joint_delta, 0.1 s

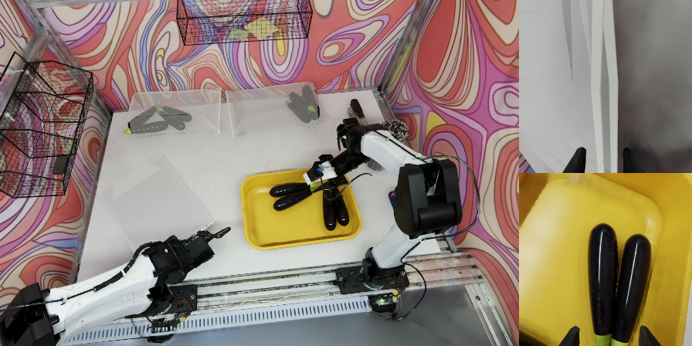R joints 4 96 65 -61 -41 -110, 275 -172 100, -7 65 -75, 93 33 19, 43. L joints -59 50 18 -57 -35 0, 130 274 25, 49 29 -82, -70 -43 -57, 24. Camera -114 14 865, 50 -3 -86, -10 -99 -3

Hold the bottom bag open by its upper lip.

R500500500500500500501 L624451471623523700501
